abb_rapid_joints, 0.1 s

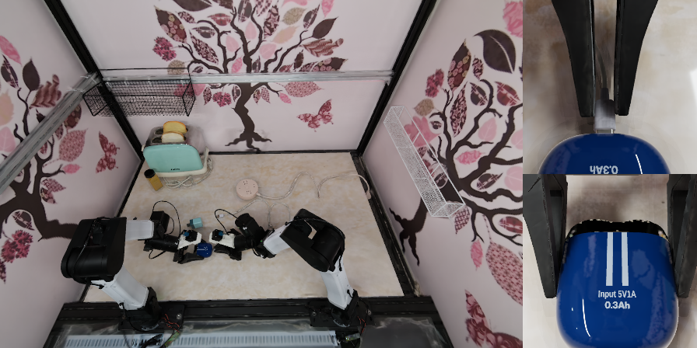R joints 51 116 49 32 -34 -22, 214 114 30, -1 88 -48, 100 1 0, 8. L joints 4 98 35 -32 57 95, 214 177 24, 0 -83 -55, -100 0 0, 56. Camera -123 -56 869, 64 0 -77, -2 -100 -1
T_ROB_R: MoveAbsJ [51.3,116.0,49.0,31.6,-33.8,-21.6], vmax, fine, tool0;
T_ROB_R: g_MoveTo 8.5;
T_ROB_L: MoveAbsJ [3.6,97.5,34.9,-31.9,57.0,95.0], vmax, fine, tool0;
T_ROB_L: g_MoveTo 56.1;

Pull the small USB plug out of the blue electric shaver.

T_ROB_R: MoveAbsJ [50.8,115.2,48.0,29.5,-33.2,-21.5], vmax, fine, tool0;
T_ROB_R: g_MoveTo 0.0;
T_ROB_L: MoveAbsJ [4.6,97.5,35.1,-32.2,56.7,95.7], vmax, fine, tool0;
T_ROB_L: g_MoveTo 15.5;
